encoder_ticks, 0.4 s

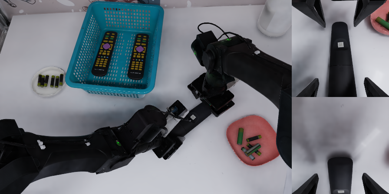R joints 22 118 88 -60 1 73, 355 -164 37, -2 0 -100, -78 -62 2, 71. L joints -53 105 48 16 -1 -2, 271 -59 43, 46 -59 -66, -79 -62 0, 71. Camera 10 -15 724, 47 4 -88, 3 -100 -3
2299,3396,3049,1368,2058,2876,71,1446,3243,2592,2233,2033,2030,71

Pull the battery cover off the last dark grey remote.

2299,3408,3013,1422,2058,2877,72,1440,3274,2576,2281,2020,2018,71
